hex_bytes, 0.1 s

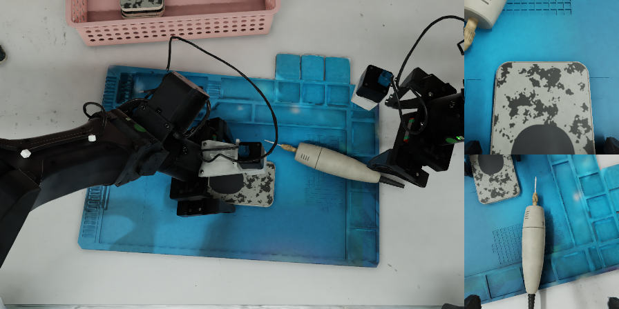R 206 717 273, -49 86 16, 35 2 94, 86. L -3 842 247, 62 79 -5, -8 0 -100, 86. Camera 859, 0 95 32, 100 0 0

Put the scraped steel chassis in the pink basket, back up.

8008008008008008000128008058017F77FF7FE0BE
